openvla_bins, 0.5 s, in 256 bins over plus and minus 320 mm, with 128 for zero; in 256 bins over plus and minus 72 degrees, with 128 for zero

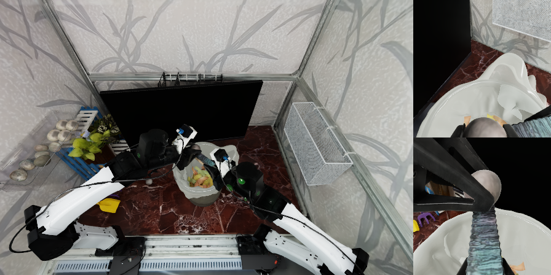R 8 103 638, -71 -36 60, 68 -56 47, 23. L -42 45 635, 74 -15 66, 59 61 -53, 33. Camera 894, 0 -65 -76

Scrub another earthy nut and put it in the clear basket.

128 128 128 128 128 128 0 126 116 114 127 127 128 0
